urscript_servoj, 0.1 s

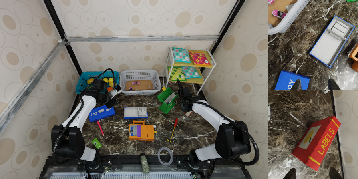R joints 12 84 59 -42 37 5, 331 -341 139, 40 -52 -75, -13 -84 52, 48. L joints -7 83 69 -47 28 40, 341 186 189, 37 -51 -78, -81 -59 1, 37. Camera -122 65 875, 64 0 -77, 0 -100 0
servoj([0.2094, 1.4646, 1.0215, -0.7375, 0.6438, 0.0792]) # right
rq_move(125) # right
servoj([-0.1171, 1.4454, 1.2042, -0.8208, 0.4847, 0.7064]) # left
rq_move(155) # left

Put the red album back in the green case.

servoj([0.1426, 1.3942, 1.0076, -0.6480, 0.6380, 0.2654]) # right
rq_move(123) # right
rq_move(154) # left
